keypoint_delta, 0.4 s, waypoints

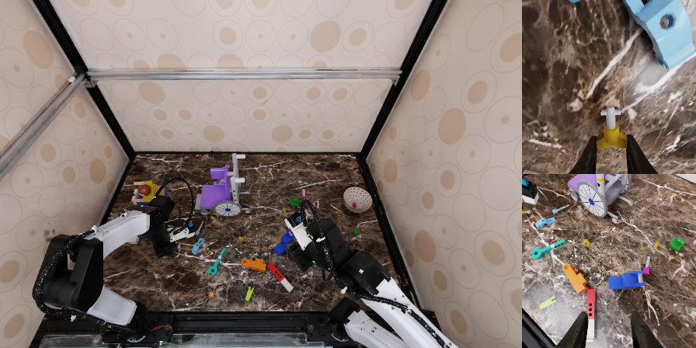R 102 690 301, -44 71 56, 79 0 61, 41. L -326 857 346, -1 100 -1, 53 -1 -85, 27. Camera 888, 1 77 64, 100 -1 0

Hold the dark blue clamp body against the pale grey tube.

R500500500504500502496500497 L498502502500501509507500500
